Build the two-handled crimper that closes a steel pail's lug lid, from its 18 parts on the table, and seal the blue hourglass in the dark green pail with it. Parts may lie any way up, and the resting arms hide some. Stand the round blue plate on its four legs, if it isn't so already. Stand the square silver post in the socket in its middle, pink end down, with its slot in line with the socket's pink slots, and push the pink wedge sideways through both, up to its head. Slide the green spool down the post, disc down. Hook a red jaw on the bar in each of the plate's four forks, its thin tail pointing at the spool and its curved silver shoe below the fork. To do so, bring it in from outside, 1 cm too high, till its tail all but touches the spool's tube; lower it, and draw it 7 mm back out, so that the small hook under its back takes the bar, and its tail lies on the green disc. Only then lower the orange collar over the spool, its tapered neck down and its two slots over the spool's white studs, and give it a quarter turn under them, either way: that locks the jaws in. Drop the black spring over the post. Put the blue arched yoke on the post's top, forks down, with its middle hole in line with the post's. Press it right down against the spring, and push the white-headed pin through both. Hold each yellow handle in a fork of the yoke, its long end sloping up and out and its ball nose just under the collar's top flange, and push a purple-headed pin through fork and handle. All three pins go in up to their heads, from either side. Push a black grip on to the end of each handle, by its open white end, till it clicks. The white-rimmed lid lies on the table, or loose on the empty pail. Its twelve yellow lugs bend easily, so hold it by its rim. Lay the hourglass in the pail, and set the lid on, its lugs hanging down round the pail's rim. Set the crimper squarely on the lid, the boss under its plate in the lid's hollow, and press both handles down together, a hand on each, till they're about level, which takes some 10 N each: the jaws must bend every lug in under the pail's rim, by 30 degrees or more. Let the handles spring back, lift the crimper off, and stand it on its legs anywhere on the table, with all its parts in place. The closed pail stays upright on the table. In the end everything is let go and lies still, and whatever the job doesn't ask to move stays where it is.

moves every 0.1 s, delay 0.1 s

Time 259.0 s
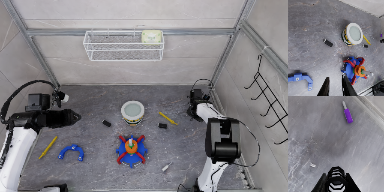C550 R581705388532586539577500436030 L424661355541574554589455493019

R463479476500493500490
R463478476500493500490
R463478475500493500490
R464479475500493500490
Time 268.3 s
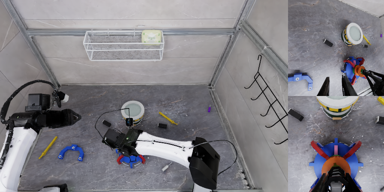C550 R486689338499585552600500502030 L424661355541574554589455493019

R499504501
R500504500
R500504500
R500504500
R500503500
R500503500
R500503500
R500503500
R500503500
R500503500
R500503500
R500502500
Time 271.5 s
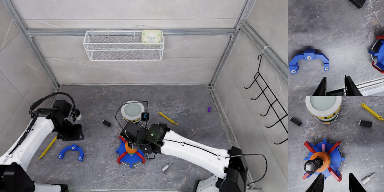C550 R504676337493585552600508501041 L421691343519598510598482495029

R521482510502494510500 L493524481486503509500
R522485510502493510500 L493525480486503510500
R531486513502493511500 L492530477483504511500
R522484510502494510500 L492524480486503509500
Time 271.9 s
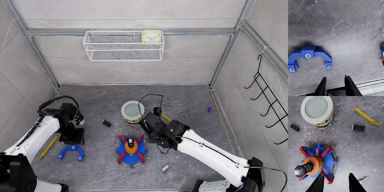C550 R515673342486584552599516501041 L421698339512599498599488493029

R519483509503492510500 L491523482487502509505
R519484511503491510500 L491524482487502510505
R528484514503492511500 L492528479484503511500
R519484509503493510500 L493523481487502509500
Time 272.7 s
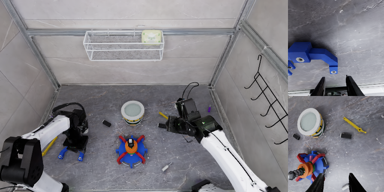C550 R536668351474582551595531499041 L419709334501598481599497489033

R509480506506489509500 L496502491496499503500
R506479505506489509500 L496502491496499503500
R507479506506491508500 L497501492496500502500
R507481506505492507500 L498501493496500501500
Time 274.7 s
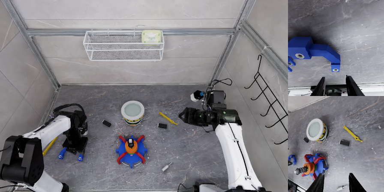C550 R549662357457575551589545509041 L418710332498597477599500490033

R500498500
hold
hold
hold
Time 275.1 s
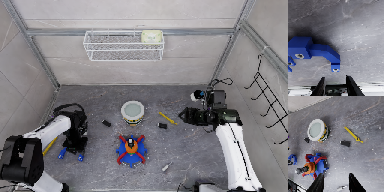C550 R549661357457574551589545510041 L418710332498597477599500490033

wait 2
L500509499
L500516498
L499521497501500500500
L499520498
L500515501503500499500
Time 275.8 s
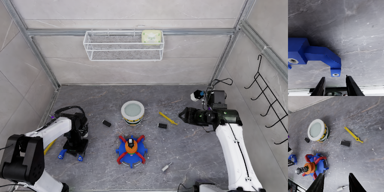C550 R549661357457574552589545510041 L418714330497597475599500490033

L500512503503500499500
L500511502503500499500
L500512501
L499512500
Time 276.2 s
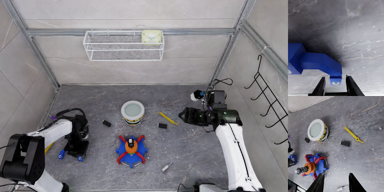C550 R549661357457574552589545510041 L418717330498597477599500490033

L499512500
L500510501
L500507501
L500504501
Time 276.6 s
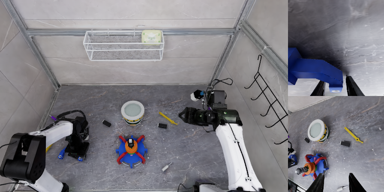C550 R549661358457574552589545510041 L417720329498597477599500490033

L500503500
L500503499
L500503499
hold
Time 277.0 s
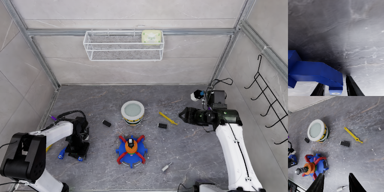C550 R549661358457574552589545510041 L418721330498598478599500490033

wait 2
L500501500501501500495
L500501500501501500495
L499501500501501500495
L499501500501501501495
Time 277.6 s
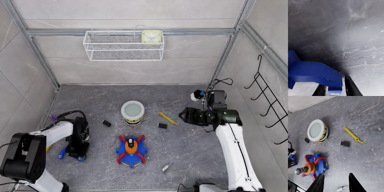C550 R549661358457574552589545510041 L418721330498598478600500490029

L499501500501501501495
L499501500500501501495
L498501500500500501495
L498501500500500501495
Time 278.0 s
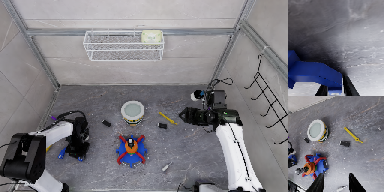C550 R549661358457574552589545510041 L418721330498598478599499490022

L498501500500500501495
L499501500500500501495
L499501500500500501495
L499501500500500501495
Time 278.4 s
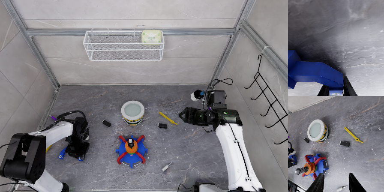C550 R549661358457574552589545510041 L418721330498598479599499490018

L498501500500500501495
L498501500500500501507
hold
hold
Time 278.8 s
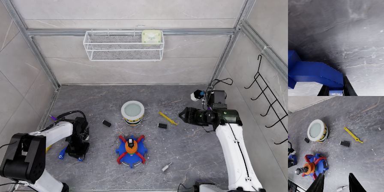C550 R549661358457574552589545510041 L418721330498598479599499490018

hold
L499485500500500501490
L499470501
L502449505501500500490
L506430511504500499490
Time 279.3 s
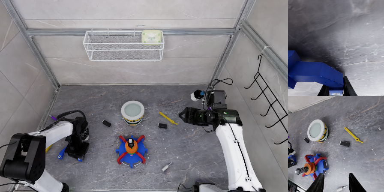C550 R549661358457574552589545510041 L417720329497597477599500490018

L521432510511499498490
L533443501515498499490
L540458493517497498490
L541465497519494498490
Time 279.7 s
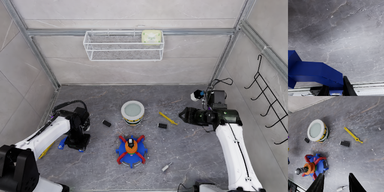C550 R549661358457574552589545510041 L425701334497600492599501486018

L528474501516492498490
L528476505518491497490
L530475508520491497490
L526477509519493497490
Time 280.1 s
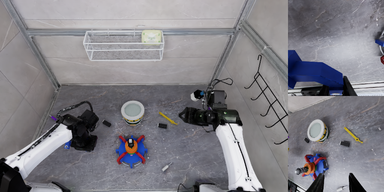C550 R549661358457574552589545510041 L435695332497600507599503487018

L530475509521493496490
L531473512523491496490
L527475511520492496490
L530472512522492494490
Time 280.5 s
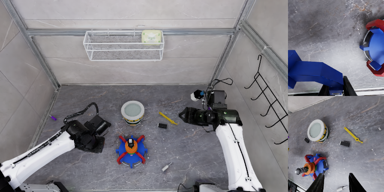C550 R549661358457574552589545510041 L445691332497597524599506487018

L532468515525491494490
L529468514522493494490
L533465515524493493490
L534463518526492492490
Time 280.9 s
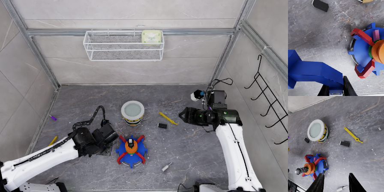C550 R549661358457574552589545510041 L454688333498592540599507489018

L530468516522493494490
L534467515523494493490
L535465517525493493490
L530467515522494493490
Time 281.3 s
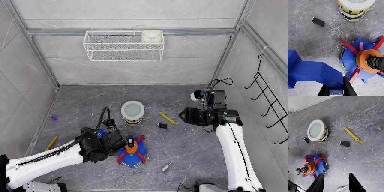C550 R549661358457574552589545510041 L463683334498583556599508492018

L534465514523494492490
L535462514525493492490
L530464513522494493490
L534464511523495492490
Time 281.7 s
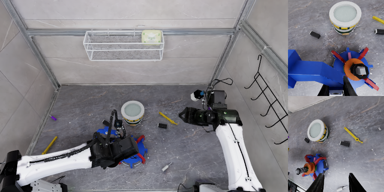C550 R549661358457574552589545510041 L474678336499571571600508494018

L534461512525494492490
L529464512522495493490
L533463510523495493490
L534461510525495492490
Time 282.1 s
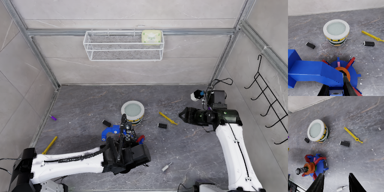C550 R549661358457574552589545510041 L483673337499557582600508496018

L529463509522496492490
L532475507523496492490
L533484508524496493490
L527502507519496494490
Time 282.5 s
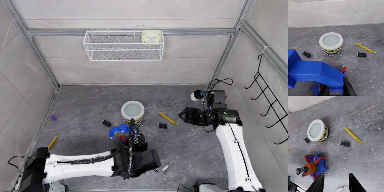C550 R549661358457574552589545510041 L493669339499540592600505499018

L517517505513497495490
L506521504508498496490
L505517504506498495490
L506513503505498494490
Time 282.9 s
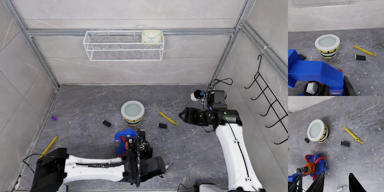C550 R549661358457574552589545510041 L497679340498531595600505500018

L506509503505498494490
L505504503504499495490
L504501502504499496490
L505500502504499496490
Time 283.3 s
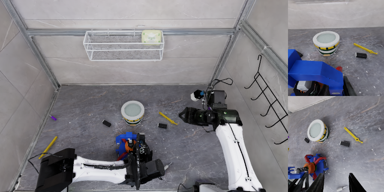C550 R549661358457574552589545510041 L497685340498530596600504501018

L504501502503498497490
L503502502503498498490
L503502502503499498490
L503501502503499498490
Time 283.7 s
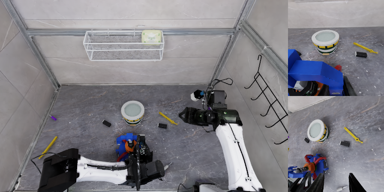C550 R549661358457574552589545510041 L498688340499529596600503501018

L503501502503499498490
L503498502502498498490
L503495502502498498490
L502493502502498498490
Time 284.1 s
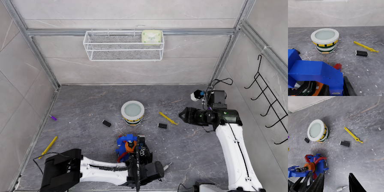C550 R549661358457574552589545510041 L498690340499529596600502501018

L502492502502499498490
L502492502502499498490
L503492502502499498490
L503492502502499498490
L503493501502499498490
L503494501
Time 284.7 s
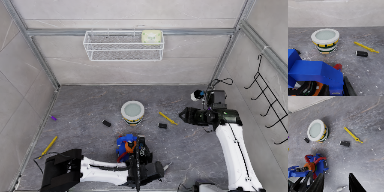C550 R549661358457574552589545510041 L497690340498528596600502501018

L503495501
L502497501
hold
hold
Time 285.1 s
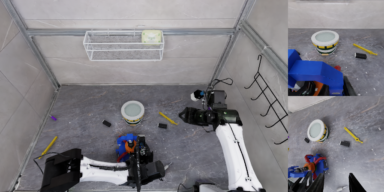C550 R549661358457574552589545510041 L498689340498527596600500502018

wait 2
L500504500
L500507500
L500510500
L499510500
L498508500
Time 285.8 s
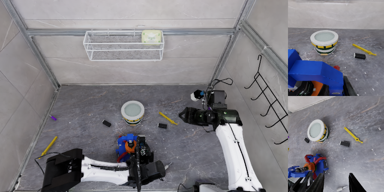C550 R549661358457574552589545510041 L499689341498526596600499502018

L497507499
L496507499
L496507499
L496507499
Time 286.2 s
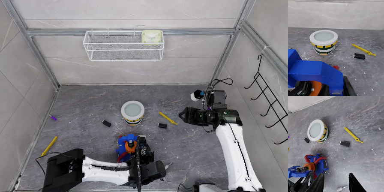C550 R549661358457574552589545510041 L499689341499526597600498502018

L496506499
L497505499
L498503500
hold
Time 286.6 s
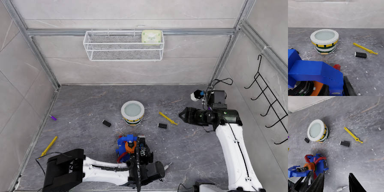C550 R549661358457574552589545510041 L498691340498526596600500502018

hold
hold
L500503500
L500506500
L500508500
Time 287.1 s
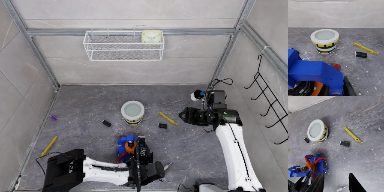C550 R549661358457574552589545510041 L498691340498526596600500502018

L501509501
L501508501
L501508501
L500506500
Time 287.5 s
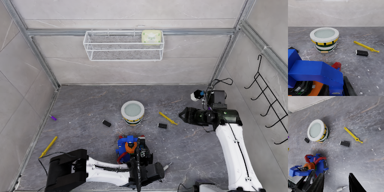C550 R549661358457574552589545510041 L498694340498526596600501501018

L500503501
hold
hold
hold
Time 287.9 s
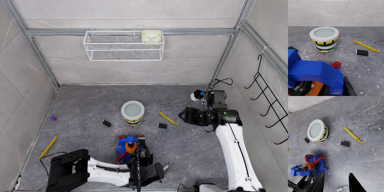C550 R549661358457574552589545510041 L498695340498526596600501501018

hold
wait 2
L500501500500499500514
L500501500500499500513
L500501500499499500510
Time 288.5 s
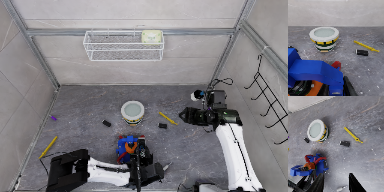C550 R549661358457574552589545510041 L498695340498526596600501501025

hold
L501497501
L502497501
L502495487
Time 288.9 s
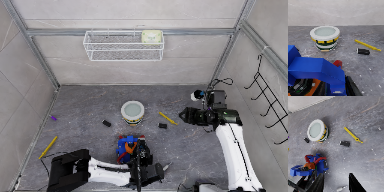C550 R549661358457574552589545510041 L498696340498527596600502502030

L502492474
L501490463
L499490456
L493492455501500503500
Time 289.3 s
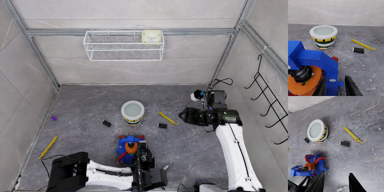C550 R549661358457574552589545510041 L501693333499528596600498501030

L488492456501499505500
L485492461502498506500
L490497468499505508500
L495503474496511509500
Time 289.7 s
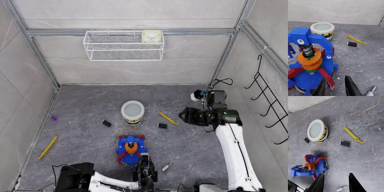C550 R549661358457574552589545510041 L503691319501529596600497500030

L502509484493517510500
L512509490489520507500
L522508493488523504500
L529510494487525503500
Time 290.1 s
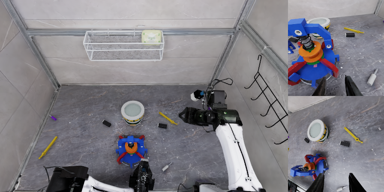C550 R549661358457574552589545510041 L501695315511535593599507486030

L531512495487526504500
L531513495487526504500
L532511494487527503500
L531510493487528502500
